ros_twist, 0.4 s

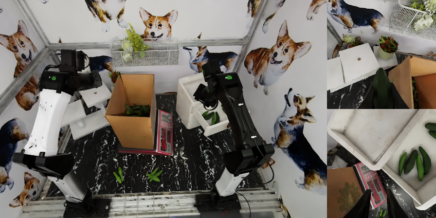R 381 -245 322, 50 5 -87, -47 -83 -32, 28. L 443 242 411, 79 -2 -62, 11 -98 17, 24. Camera -122 -47 854, 65 -2 -76, -4 -100 -1

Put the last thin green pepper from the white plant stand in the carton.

right_twist: {linear: {x: -0.008, y: -0.122, z: -0.110}, angular: {x: 0.03, y: 0.38, z: -0.52}}
right_gripper: {position: 0.028}
left_twist: {linear: {x: -0.041, y: -0.234, z: 0.010}, angular: {x: 0.05, y: -0.09, z: -0.79}}
left_gripper: {position: 0.021}
